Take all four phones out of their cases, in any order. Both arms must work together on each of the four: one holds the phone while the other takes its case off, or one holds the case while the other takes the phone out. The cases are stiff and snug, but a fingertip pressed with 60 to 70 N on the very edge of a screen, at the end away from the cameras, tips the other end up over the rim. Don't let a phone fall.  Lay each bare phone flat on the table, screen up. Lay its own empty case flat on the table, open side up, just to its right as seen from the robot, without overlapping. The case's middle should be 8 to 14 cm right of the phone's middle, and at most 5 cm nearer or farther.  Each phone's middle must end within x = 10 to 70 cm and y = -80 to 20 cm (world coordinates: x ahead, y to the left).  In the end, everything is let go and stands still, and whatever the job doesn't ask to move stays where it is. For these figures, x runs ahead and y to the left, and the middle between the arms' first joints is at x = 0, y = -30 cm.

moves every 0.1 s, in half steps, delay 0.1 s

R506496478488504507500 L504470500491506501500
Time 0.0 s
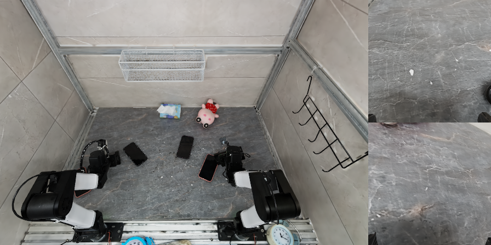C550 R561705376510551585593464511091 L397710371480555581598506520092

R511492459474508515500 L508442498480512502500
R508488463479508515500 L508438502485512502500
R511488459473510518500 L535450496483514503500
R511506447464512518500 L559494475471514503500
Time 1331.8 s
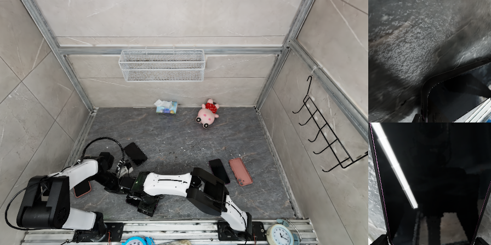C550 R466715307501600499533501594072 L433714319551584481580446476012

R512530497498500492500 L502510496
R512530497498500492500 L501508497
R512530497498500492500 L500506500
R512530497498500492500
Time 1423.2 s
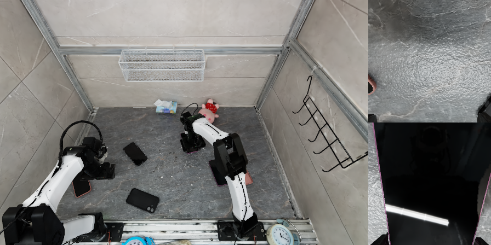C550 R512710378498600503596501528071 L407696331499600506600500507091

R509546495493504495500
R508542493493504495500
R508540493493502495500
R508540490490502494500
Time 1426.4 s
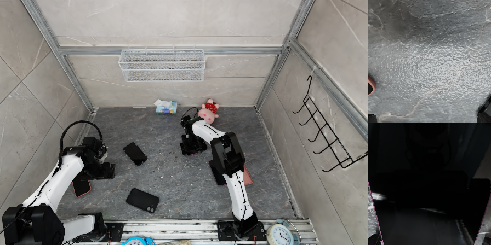C550 R514717376501600497597500526085 L407696331499600506600500507091

R474420483507488505506
R460422459508480509506
R462438451505480509500
R450450439506474510500
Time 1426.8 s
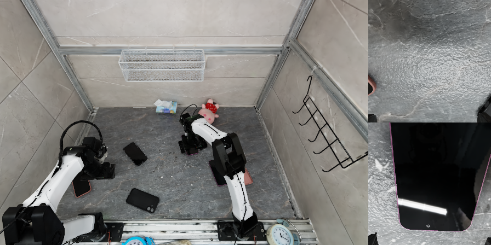C550 R511709373500600499595500530090 L407696331499600506600500507091

R447464436507470512500
R441472428506466515500
R431468429510464517500
R425464435514464520500
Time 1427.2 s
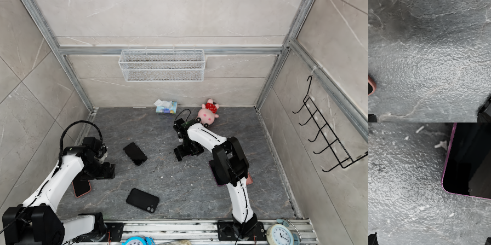C550 R506708363499600498591502541090 L407696331499600506600500507091

R426464437515464521500
R426464437515464521500
R428466436513466522500
R428468436512466521500
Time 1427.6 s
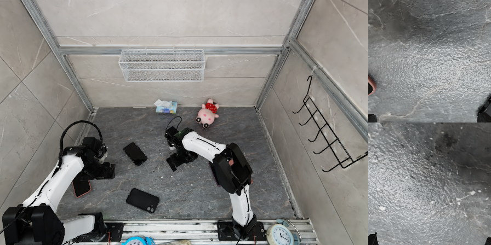C550 R496706350494600501581505558090 L407696331499600506600500507091

R427468434512466521500
R427470434514466520500
R428470433515466521500
R428468433515466521500
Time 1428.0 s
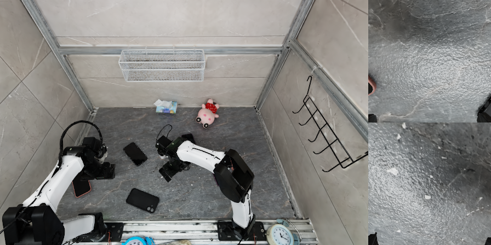C550 R487705338489599503571506571090 L407696331499600506600500507091

R428466433515466521500
R428466436515466521500
R429468435517466520500
R429468435517466520500
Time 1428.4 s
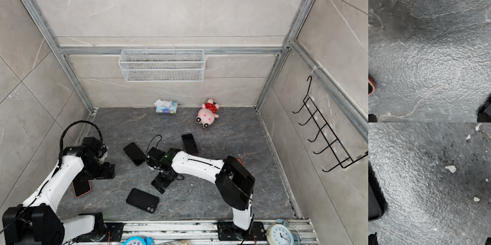C550 R479703328483599504559506580090 L407696331499600506600500507091

R434468439517468520500
R448468459513476518500
R456468468513480518500
R459468473512484516500
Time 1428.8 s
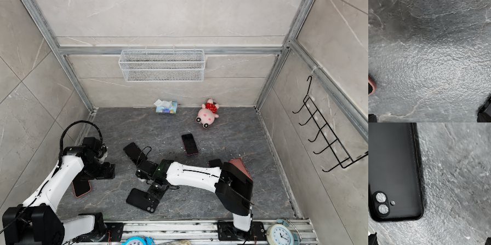C550 R471703317479598505546505589090 L407696331499600506600500507091

R459468473514484515500
R460468470512484516500
R461468477510486517500
R464468486509488516500
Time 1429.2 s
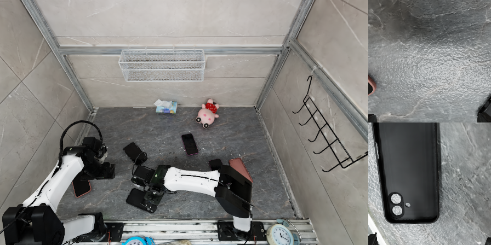C550 R468703313477597507541503591090 L407696331499600506600500507091

R468468489509488516500
R467468487509488516500
R464468486509488516500
R464468486509488516500
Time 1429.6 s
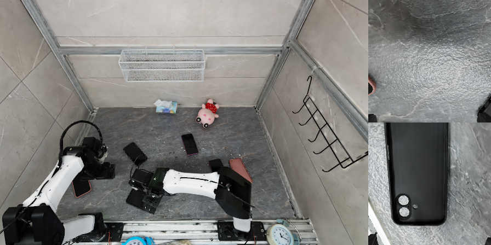C550 R466702311476597508537502593090 L407696331499600506600500507091

R467468491507490517500
R470468497506492515500
R471468498506494515500
R474468499506494515500
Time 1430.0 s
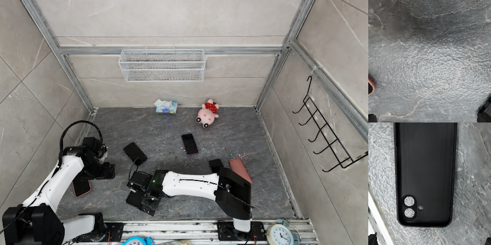C550 R466702310476597508536501593090 L407696331499600506600500507091

R474468499506494515500
R474468499505494513500
R476470498504496514500
R481472499503498512500
R489480502502500508500
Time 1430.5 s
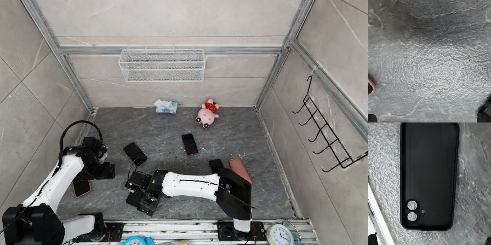C550 R463700309471595509534501594090 L407696331499600506600500507091

R494490501
hold
R500504500
R502506499
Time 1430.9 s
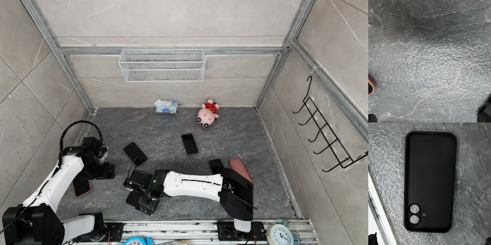C550 R462698309469594510534501594090 L407696331499600506600500507091

R502506499
R502506499
R503506501
R503506501
R503506501
R503506501
R503506501
R503506501
R502506499
R502506499
R502506499
R502506499
R502504499
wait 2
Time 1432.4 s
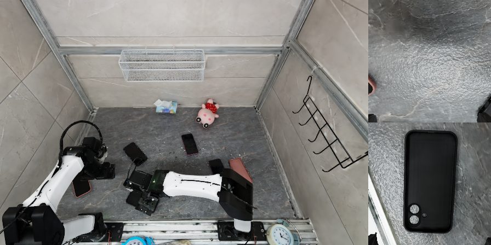C550 R462698309469595510534501594090 L407696331499600506600500507091

hold
R486526504
R472552507
R463562508
R459558510
R459542510503502510500
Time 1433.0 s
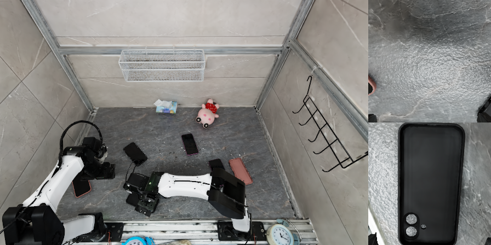C550 R460708310474596509534500594090 L407696331499600506600500507091

R461532509503502512500
R467526508502502511500
R475526505501502506500
R481524504
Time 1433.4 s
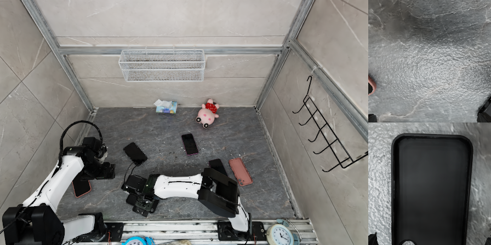C550 R456713311471595510534501594090 L407696331499600506600500507091

R483520503
R483516503
R483514503501500506500
R484514505501500506500
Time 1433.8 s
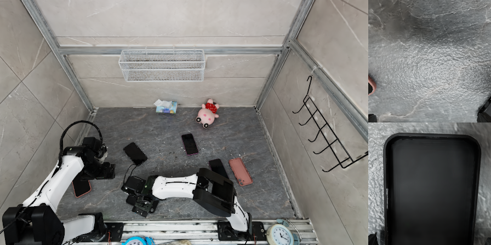C550 R455716311472595510534501594090 L407696331499600506600500507091

R486514504
R489512502
R492508502
R494504501
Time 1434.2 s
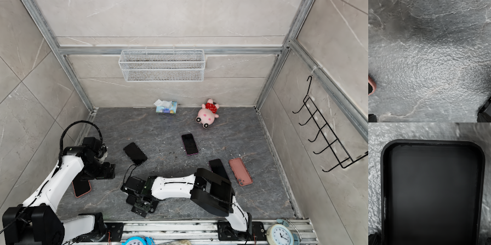C550 R454718312470595510534501594090 L407696331499600506600500507091

R496504500
R497504499
R496504500
R498504501
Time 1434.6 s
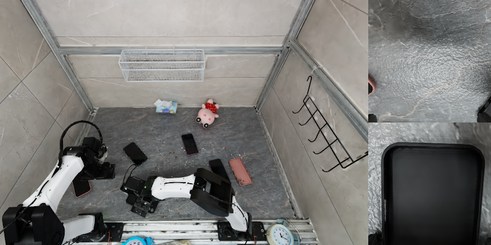C550 R453718312470595510534501594090 L407696331499600506600500507091

R502506499
R503506498
R505506497
R503504498
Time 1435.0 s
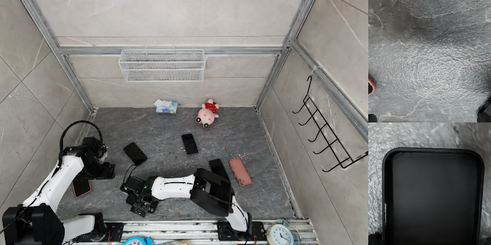C550 R452718312468594511534501594090 L407696331499600506600500507091

R505504497
R505504497
R505504497
R505504497499500498469
R505504497499500498469
R506504499499500498483
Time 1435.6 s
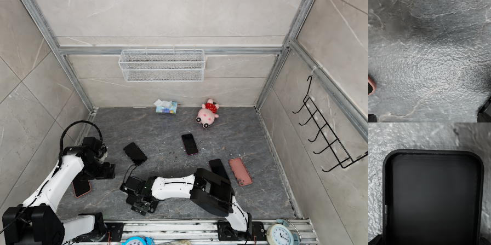C550 R452718312468594511534501594074 L407696331499600506600500507091

R506504499498500497487
R508504498498500497487
R506504499498500497487
R515476505498502497490
R521448513498504497490
R541436531498510497490
R555426547498516497490
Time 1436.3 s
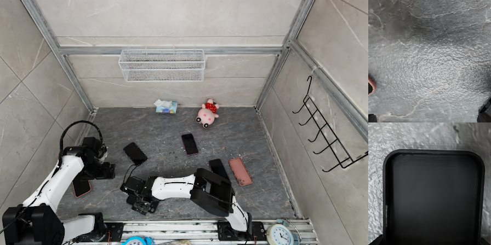C550 R455717312471595510535501594074 L407696331499600506600500507091

R542428547499514503490
R544440551500516504490
R549456552500518504490
R560466560501520502490
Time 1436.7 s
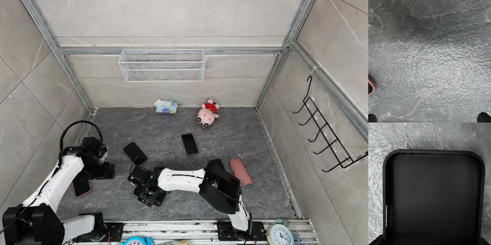C550 R463712320474596512544501590074 L407696331499600506600500507091

R544464551503516505490
R538460554502516508490
R540458556503516510490
R549460564505518509490
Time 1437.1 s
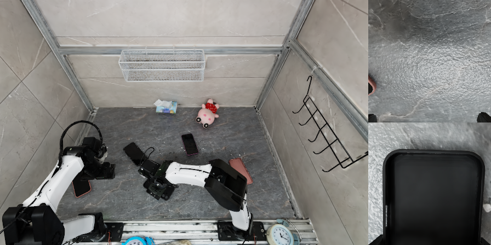C550 R471713327478597513552501586074 L407696331499600506600500507091

R540460556505516509490
R538460557505514509490
R541462557505514509490
R550464566507516508490
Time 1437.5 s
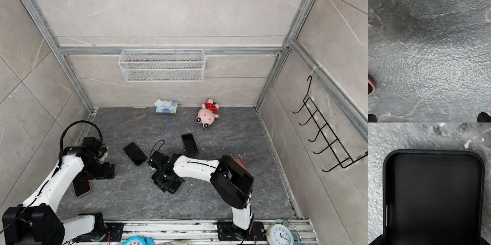C550 R481712336480597514561501579074 L407696331499600506600500507091

R540464556507512508490
R538462557507512508490
R541462557507512508490
R552464565509514507490
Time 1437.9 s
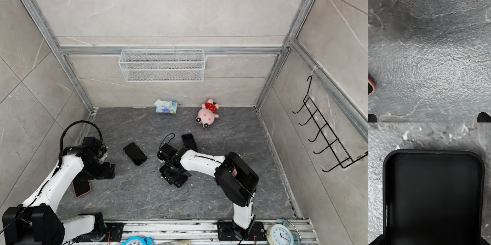C550 R488712343482597516568501573074 L407696331499600506600500507091

R544464555509512507490
R542464556509512507490
R543464558509512507490
R551464567509514507490
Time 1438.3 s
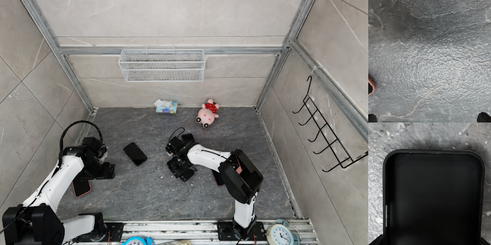C550 R498712352484597518576500565074 L407696331499600506600500507091

R541464557509512507490
R541464557509512507490
R541464562510512506490
R549464571511514507490
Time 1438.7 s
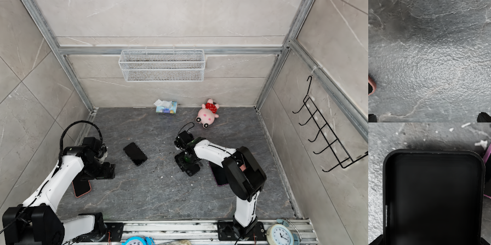C550 R506712359486597519582500558074 L407696331499600506600500507091

R538464566511512507490
R538466568511512507490
R535466572511512507490
R544470579510514506490
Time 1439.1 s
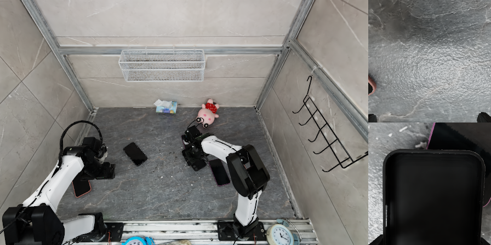C550 R515711366487597522587500550074 L407696331499600506600500507091

R538476568509512504490
R541478566509512504490
R542478568509512504490
R551476579509514504490
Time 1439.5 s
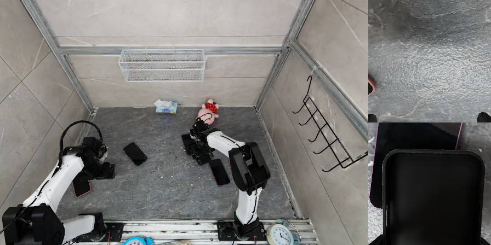C550 R523711375489596524591500542074 L407696331499600506600500507091

R542474568509512504490
R546476566509512504490
R545478564509512504490
R546478570509512504490
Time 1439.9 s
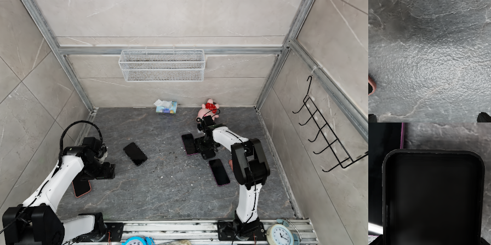C550 R531711383491596527594500533074 L407696331499600506600500507091

R536478558508510502490
R527488547508506502490
R518496536508504502490
R509496532508502502490
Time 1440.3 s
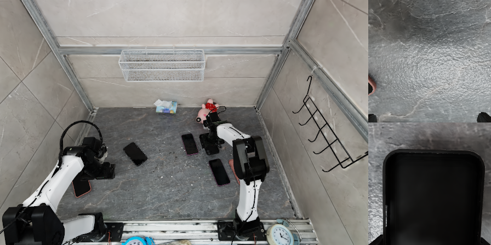C550 R537713389492596528597500526074 L407696331499600506600500507091

R505500532508500502490
R503500529509500504490
R502502527511498503490
R501498525511498503490
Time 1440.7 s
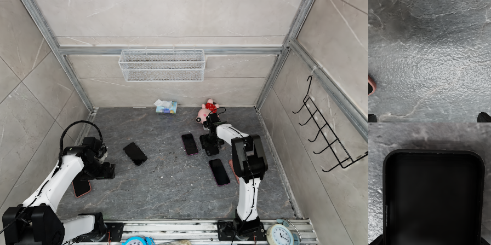C550 R538715390492596528597500526074 L407696331499600506600500507091

R503500521508498502490
R502502520508498502490
R502504520507498500490
R503508517505498501490
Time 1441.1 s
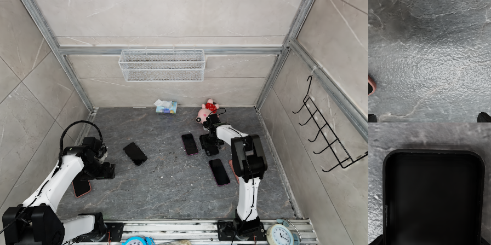C550 R538717391492595529597500525074 L407696331499600506600500507091

R504510514
R503510512
R504508511
R505508509
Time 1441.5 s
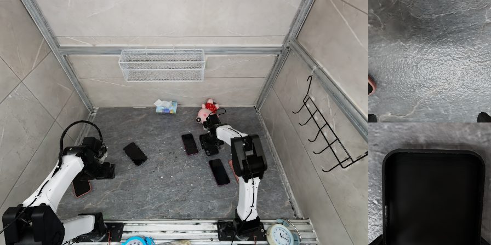C550 R538717392491595531597501526074 L407696331499600506600500507091

R505508509
R505508509
R505506509
R504506507
